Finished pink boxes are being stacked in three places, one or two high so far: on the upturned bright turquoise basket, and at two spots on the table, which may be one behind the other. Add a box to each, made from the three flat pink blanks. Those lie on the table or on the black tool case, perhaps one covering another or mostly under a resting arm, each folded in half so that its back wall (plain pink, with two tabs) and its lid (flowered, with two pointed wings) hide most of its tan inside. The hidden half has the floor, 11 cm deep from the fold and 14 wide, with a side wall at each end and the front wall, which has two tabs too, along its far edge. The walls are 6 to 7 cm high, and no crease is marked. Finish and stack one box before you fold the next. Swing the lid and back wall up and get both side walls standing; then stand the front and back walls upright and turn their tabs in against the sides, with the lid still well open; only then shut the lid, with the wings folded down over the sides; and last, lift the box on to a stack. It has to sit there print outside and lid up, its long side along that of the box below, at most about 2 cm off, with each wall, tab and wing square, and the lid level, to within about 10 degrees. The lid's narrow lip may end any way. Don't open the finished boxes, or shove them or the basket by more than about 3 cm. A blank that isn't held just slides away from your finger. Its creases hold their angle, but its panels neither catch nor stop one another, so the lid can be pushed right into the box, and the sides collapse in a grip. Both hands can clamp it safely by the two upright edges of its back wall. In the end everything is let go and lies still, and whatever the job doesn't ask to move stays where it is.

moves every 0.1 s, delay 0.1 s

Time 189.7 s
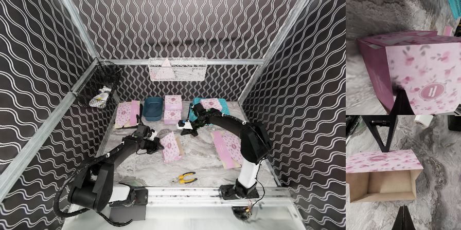C552 R514671340429568483479502598000 L486682324569571514569430517000

R507491483500497506500
R506488486502498507500
R506487488502498507500
R506488488502499506500
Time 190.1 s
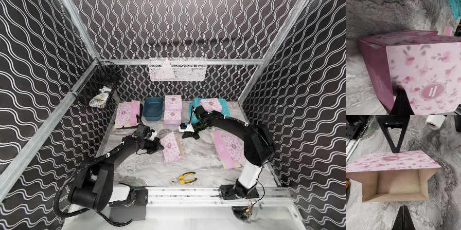C552 R515671336427565481478504597000 L486682323569571513569430517000

R505489488502498506500
R504491489502498505500
R504492492502499504500
R503493494502499503500
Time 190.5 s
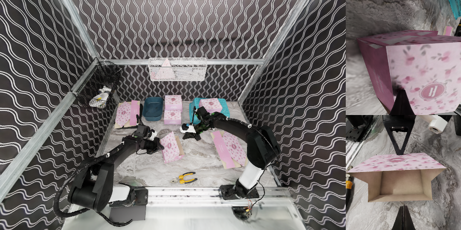C552 R516669334425563480477503597000 L486682323569571513569430517000

R503493495502499503500
R503493495502499503500
R503493495502499503500
R502494496502499502500
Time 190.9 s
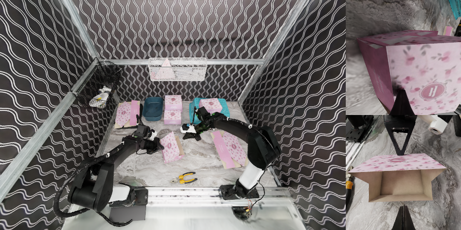C552 R516669334424562481477503597000 L486682323569571513569430517000

R501496497
hold
hold
hold
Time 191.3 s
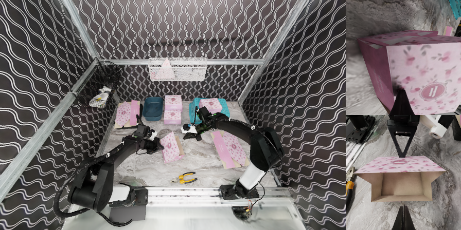C552 R517667333423561481476500597000 L486682323569571514569430517000

hold
hold
R492499500498499507500 L494501498500497500500
R485497499496499513500 L488503495500494500500
R482499497494499519500 L489503494500495500500
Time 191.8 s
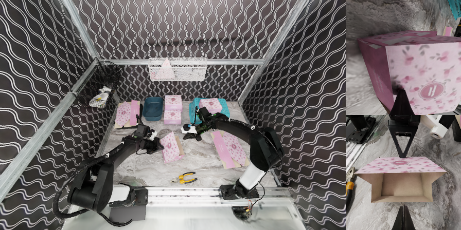C552 R516667333422559480476500597000 L486681323569571515569430517000

R482502497492499522500 L492506494499496500500
R472507498492499520500 L497506497
R462510501494499518500 L498507497
R467508505496500513500 L498506498
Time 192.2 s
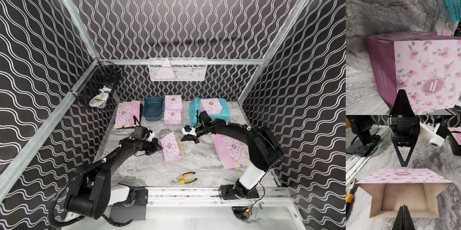C552 R511669331412543477475500597000 L484681322568571517568430519000

R474507497497500508500 L498505498
R483503493498501504500 L498505499
R486500491499501498500 L499503500
R488498491501501493500
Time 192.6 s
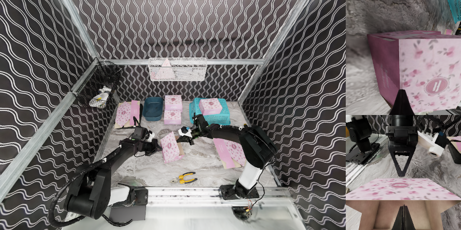C552 R505671329410535475474501597000 L484682322568571517568430520000

R486491495503502490500
R485486500505503487500
R484482504505503489500
R485484505504503490500
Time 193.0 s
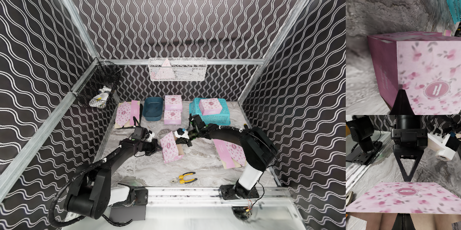C552 R501669326413541474472502596000 L484682322568571518568430520000

R504498507503503492500
R520509509502503492500
R533519511503503491500 L494507497
R540525512503503490500 L488512496
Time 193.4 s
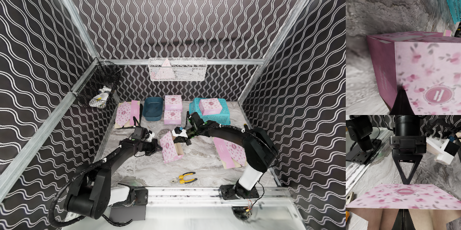C552 R501667327415547475473501596000 L483682322568571518568430520000

R539527509504501489500 L485515495
R534529508504500489500 L490518498
R529529507504499490500 L496519501502504499500
R525530507503499490500 L500518504502504499500
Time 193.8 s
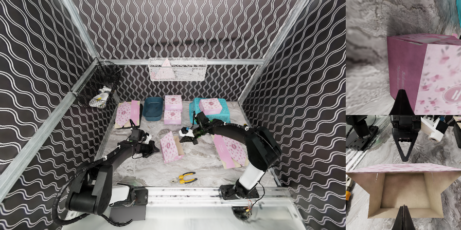C552 R512672330418553478475500597000 L478688321566573518569432524000

R522530506502499490500 L501515505503504498500
R518530505500500491500 L502510506504504498500
R514528503499500492500 L502506505504503497500
R508524501499500493500 L504505501503503497500
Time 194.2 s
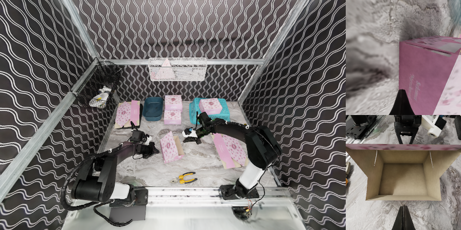C552 R518677332420557480474498597000 L477694322566573517570432523000

R502520500498500494500 L504504499503503497500
R499518500498501494500 L505505496502503498500
R498518500498501494500 L505505496501503498500
R497518500498501495500 L506506496501503498500
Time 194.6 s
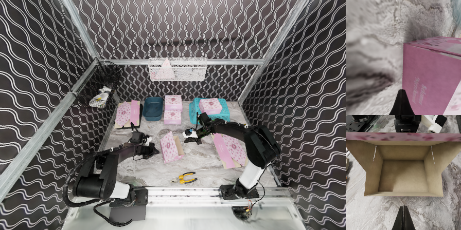C552 R518678333421558480474497596000 L477696322566573518569432523000

R495518500498501495500 L506506496501503498500
R497517500497501495500 L505504496501503498500
R498516500497502495500 L505501498501503498500
R500515500497502495500 L505499499501503498500
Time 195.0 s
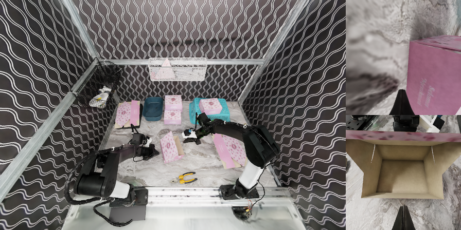C552 R517679333421558480473497596000 L477698321566573518569432523000

R500514500497502495500 L505499499501503498500
R500515499497502495500 L505498498500503498500
R500515499497502495500 L505499498500503498500
R500513499497501495500 L505498498500502498500
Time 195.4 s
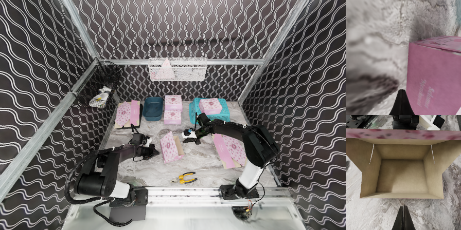C552 R517680333422559480474497596000 L477698321566573518569431522000

R501509500498501497500 L504498498
R501503501 L503498499
hold
hold
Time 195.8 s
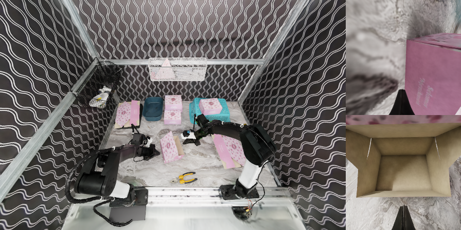C552 R517683332424561480475501597000 L478698321568572517569430521000

hold
hold
hold
hold
R500498500
R499498501
R499498501
R499498501
R499498501
R499498501
R499498501
R499498501
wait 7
R497502499 L504501503
R494504499 L508502505
R492505498 L509502505
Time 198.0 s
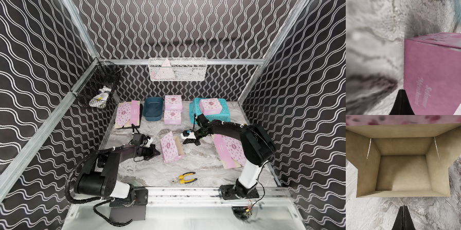C552 R517683333424561480475500597000 L479698321568571517568430520000

R492507496 L506503504
R492507495 L502504503
R493507494 L500505502
R492507494 L498505502
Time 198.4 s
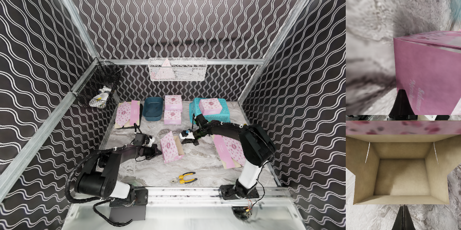C552 R514682332423560480475499597000 L482697321569570517568429519000

R492507495 L498505501
R494508496 L498505501
R494508497 L498505501
R494508498 L498505501
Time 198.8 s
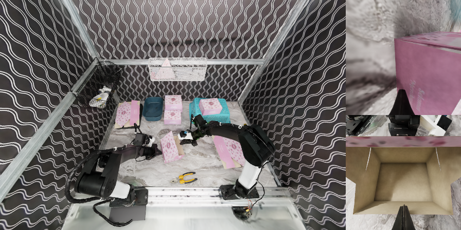C552 R512682331422560480474499597000 L482697321569571518568429520000

R495508498 L498504500
R495509498 L499503500
R496509498
R497509499
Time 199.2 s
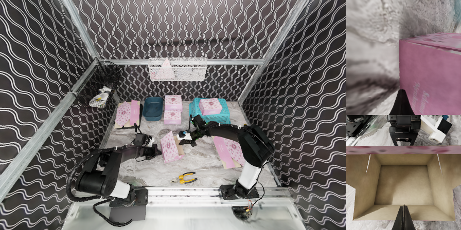C552 R510682330422560479474500597000 L481698321568572517568430521000

R499509499
R500510500
R500510500
R501510500
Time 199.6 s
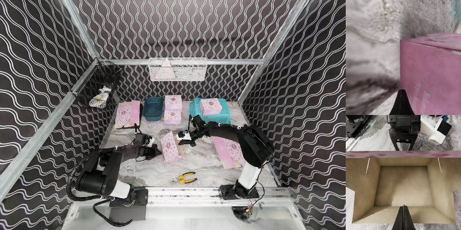C552 R510682330422559479474500597000 L481698321568572517569430521000

R501510499
R501509499
R501507498
R501506498
